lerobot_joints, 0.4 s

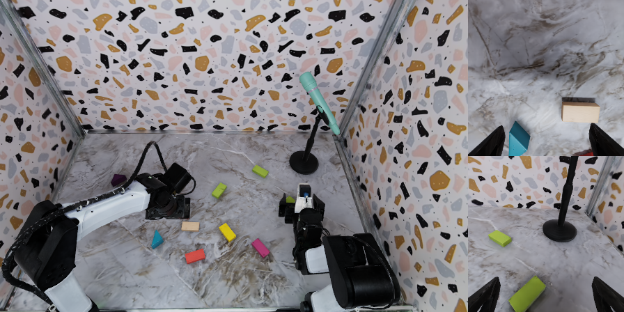R joints 4 86 10 62 10 -2, 351 -310 107, 96 -12 -25, -10 -99 9, 94. L joints -37 100 70 -46 -11 -37, 310 111 85, 30 1 -96, 1 -100 -1, 83. Camera -129 -63 897, 64 -3 -77, -2 -100 3
{"right_j1.pos": 4.3, "right_j2.pos": 86.5, "right_j3.pos": 9.7, "right_j4.pos": 62.0, "right_j5.pos": 10.4, "right_j6.pos": -2.0, "right_grip.pos": 100, "left_j1.pos": -37.0, "left_j2.pos": 99.9, "left_j3.pos": 69.9, "left_j4.pos": -46.5, "left_j5.pos": -11.1, "left_j6.pos": -36.6, "left_grip.pos": 89}

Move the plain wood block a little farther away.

{"right_j1.pos": 4.3, "right_j2.pos": 86.5, "right_j3.pos": 9.7, "right_j4.pos": 62.0, "right_j5.pos": 10.4, "right_j6.pos": -2.0, "right_grip.pos": 100, "left_j1.pos": -39.1, "left_j2.pos": 109.5, "left_j3.pos": 80.5, "left_j4.pos": -56.0, "left_j5.pos": -4.5, "left_j6.pos": -37.6, "left_grip.pos": 88}
